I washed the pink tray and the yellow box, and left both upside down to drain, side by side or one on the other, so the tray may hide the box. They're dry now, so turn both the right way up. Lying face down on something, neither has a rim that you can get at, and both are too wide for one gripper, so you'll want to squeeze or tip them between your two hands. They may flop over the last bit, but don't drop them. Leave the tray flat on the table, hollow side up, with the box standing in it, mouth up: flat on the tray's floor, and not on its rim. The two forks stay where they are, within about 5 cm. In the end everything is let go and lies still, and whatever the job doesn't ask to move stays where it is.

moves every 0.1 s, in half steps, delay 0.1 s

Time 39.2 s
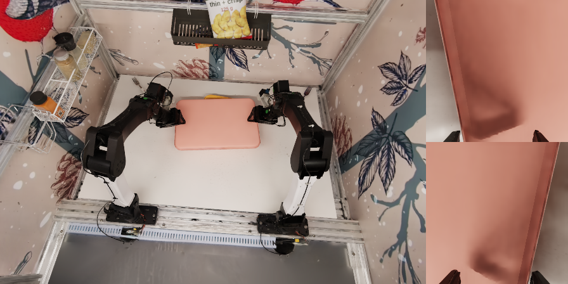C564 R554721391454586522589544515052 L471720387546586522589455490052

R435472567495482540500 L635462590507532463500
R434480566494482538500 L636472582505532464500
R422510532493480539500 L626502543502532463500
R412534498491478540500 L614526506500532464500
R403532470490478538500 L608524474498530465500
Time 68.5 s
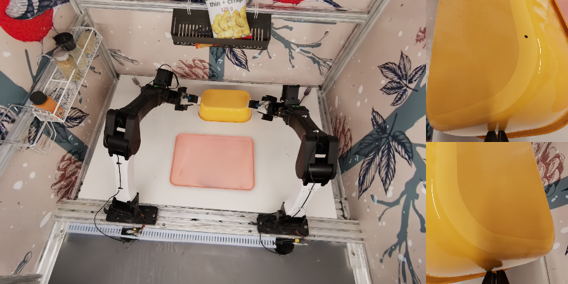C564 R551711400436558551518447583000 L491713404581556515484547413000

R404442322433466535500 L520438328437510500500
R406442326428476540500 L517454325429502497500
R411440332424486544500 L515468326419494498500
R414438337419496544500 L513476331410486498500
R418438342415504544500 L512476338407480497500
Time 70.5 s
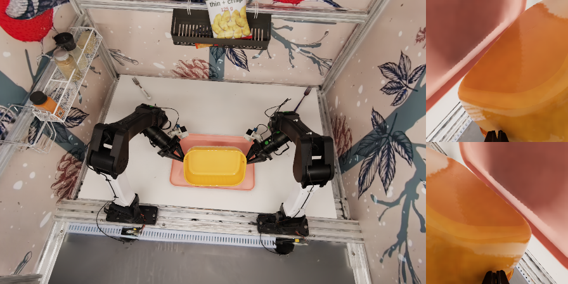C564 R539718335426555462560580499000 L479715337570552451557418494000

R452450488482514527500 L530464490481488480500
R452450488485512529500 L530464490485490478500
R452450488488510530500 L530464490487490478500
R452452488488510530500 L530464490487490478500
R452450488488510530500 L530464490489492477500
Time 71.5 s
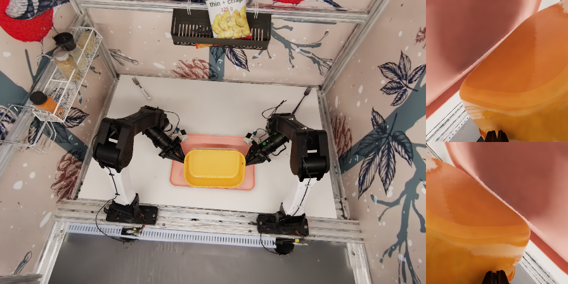C564 R539725336426553458562578488000 L479722339570550449561421505000

R461486535504508527500 L532500533504494476500
R461482539502508526500 L534494537502494477500
R460482537502506526500 L534494537502496477500
R460482533503502523500 L535494536504500480500
R459484529504500522500 L535496534505502484500
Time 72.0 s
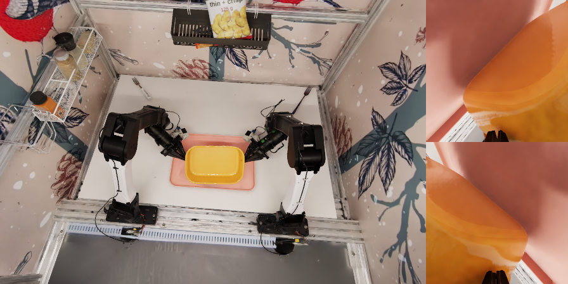C564 R539730343425553460562578489000 L480728345571550450560420505000

R457488526507496519500 L536496529506504486500
R455490522506494517500 L536498524507506488500
R454494520507492514500 L537502520507508488500
R453500518507492514500 L537508517508508489500
R452502512506490513500 L539512512508510489500
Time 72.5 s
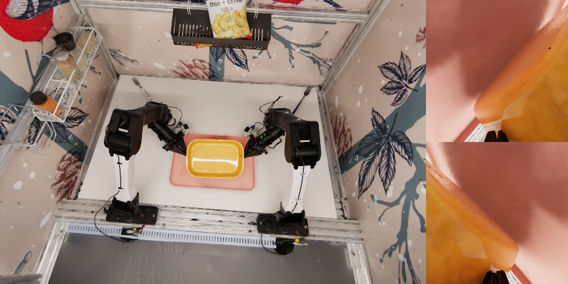C564 R539734350428556460564577493000 L480733352568554450562422500000

R452504510506490513500 L540514509507512492500
R453496503504492513500 L539502503505510488500
R452486497503494516500 L538492497502506486500
R451478491500496518500 L539484488501504484500
R451474491498496519500 L539482488501504484500
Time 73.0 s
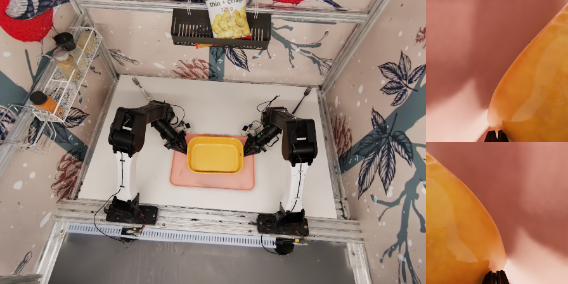C564 R540739353432560459567574498000 L480737355564558450565424495000

R451472491498498519500 L539482488498504483500
R451472491498498519500 L538480486498504483500
R452472488497498521500 L538480486498504483500
R452472488499498521500 L538480486498504483500
R472478485496498515500 L518484487497504488500
R494482483495496512500 L496490487496504493500
R512486479495496507500 L478494486496504497500
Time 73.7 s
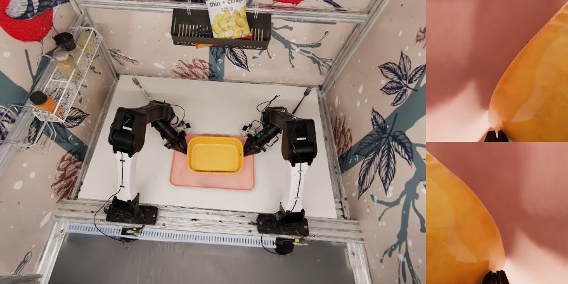C564 R540739353432561459567574499000 L480737355564559450565424493000

R531490476493496504500 L457498485495504503500
R549470474492496502500 L439478485491504504500
R564450471489496501500 L422458482489504505500
R573426467504492500540 L413434478504506505540
R575404466521490498540 L410414475520508504540
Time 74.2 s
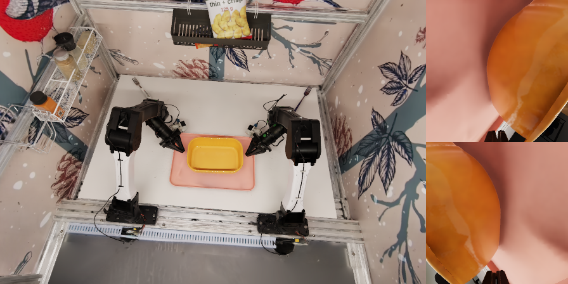C564 R547738353431560461566575498007 L474736357565559452564423493007

R569396464532488498540 L417404472530508503540
R563396460534488497536 L423408466530510503535
R544424458523488497540 L439436463520510504540
R532448456511488499525 L452460461509510505524
R515470457503488501509 L467480460498510505508
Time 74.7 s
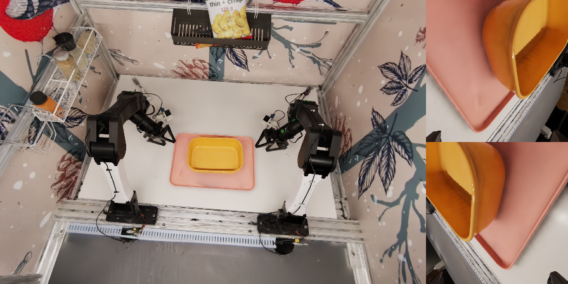C564 R560723354432570476568572515082 L461721359566567467563426476083

R505478460496490502500 L479486461494508505500
R501478462496492502500 L484488463494506505500
R498478465496492502500 L487488464494506505500
R498478465496494502500 L487488464494506505500
R499478467496494502500 L486488467494504505500
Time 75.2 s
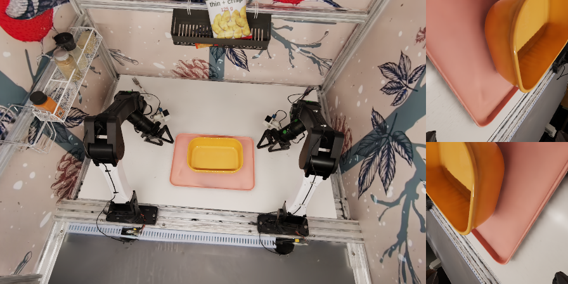C564 R561722353433570475568571517087 L459720358565568467563427473087

R499480471496496500500 L489488472493504504500
R500486482 L493492481495502503500
R499494489 L495498489
R499500494 L497500495
hold
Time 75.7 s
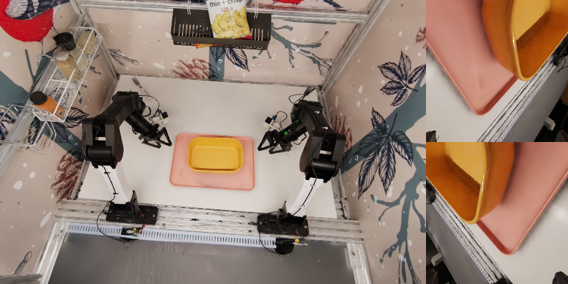C564 R561719349433569473567572518087 L458719355563569464564428474087

hold
hold
hold
hold
hold
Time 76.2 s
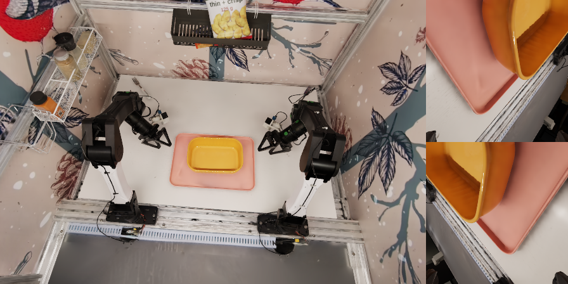C564 R561719348433569472567572517087 L457719354563569463564428474087

hold
hold
hold
hold
hold
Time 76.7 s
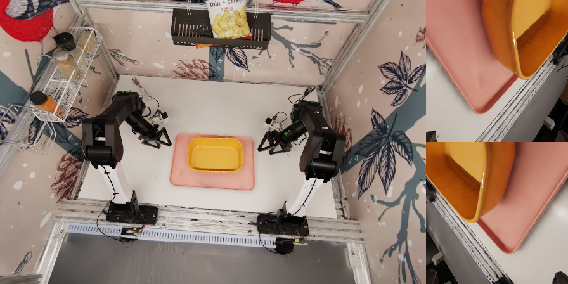C564 R561719348433569472567572517087 L457719354563569463564428474087

hold
hold
hold
hold
hold
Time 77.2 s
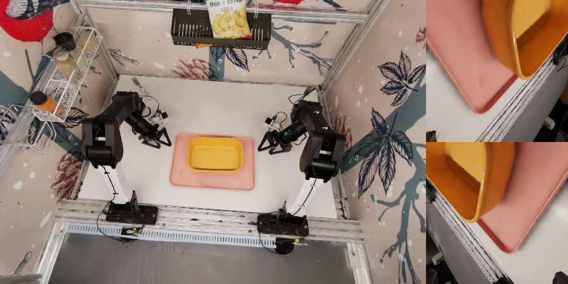C564 R561719348433569472567572517087 L457719354563569463564428474087

done
